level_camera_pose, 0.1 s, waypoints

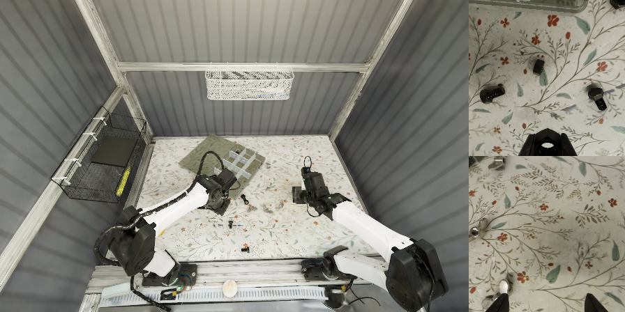R 298 765 421, -2 77 63, 100 0 4, 58. L -69 764 348, 1 98 20, 87 9 -49, 20. Camera 880, 0 77 63, 100 0 0
R574691355498577563600500504058 L483691337501598520587509451020

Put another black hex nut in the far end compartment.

L480686352503598522585509449000
